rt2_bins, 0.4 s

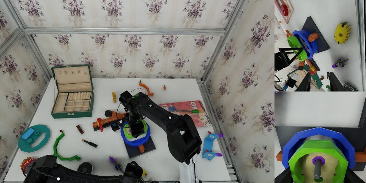R 285 -53 91, -3 9 -100, 94 35 0, 77. L 83 -56 131, 69 -7 -72, -67 31 -68, 32. Camera -113 -62 867, 65 -1 -76, 0 -100 2

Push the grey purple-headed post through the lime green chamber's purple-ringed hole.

0 128 128 128 128 128 128 151 128 128 128 128 128 128 163
